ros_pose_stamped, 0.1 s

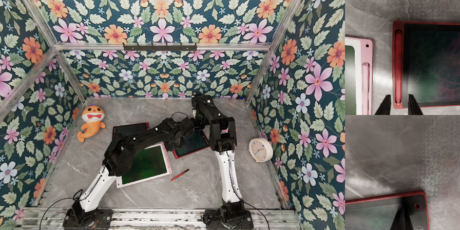R 466 -215 19, -5 -1 -100, 19 -98 0, 0. L 336 -67 50, 20 1 -98, 37 -93 6, 22. Camera -131 -67 898, 63 1 -78, 1 -100 0
right_pose: {position: {x: 0.4659, y: -0.2146, z: 0.0190}, orientation: {x: 0.995, y: 0.094, z: -0.026, w: 0.001}}
right_gripper: {position: 0.0000}
left_pose: {position: {x: 0.3360, y: -0.0666, z: 0.0498}, orientation: {x: 0.976, y: 0.192, z: 0.102, w: 0.013}}
left_gripper: {position: 0.0224}

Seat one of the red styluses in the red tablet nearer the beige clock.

right_pose: {position: {x: 0.4688, y: -0.2125, z: 0.0469}, orientation: {x: 0.995, y: 0.098, z: -0.006, w: 0.000}}
left_pose: {position: {x: 0.3369, y: -0.0682, z: 0.0639}, orientation: {x: 0.975, y: 0.193, z: 0.111, w: 0.022}}
left_gripper: {position: 0.0240}
